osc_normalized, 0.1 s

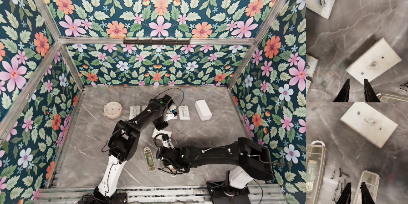R 194 -18 56, 51 13 -85, 26 -96 1, 16. L 353 5 80, 9 -8 -99, -92 -38 -5, 22. Camera -108 106 923, 61 -8 -79, -11 -99 2

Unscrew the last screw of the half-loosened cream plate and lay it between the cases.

[0.051, -0.016, 0.013, 0.030, -0.053, 0.001, 0.66, -0.003, 0.001, 0.002, 0.004, 0.003, -0.004, 0.52]
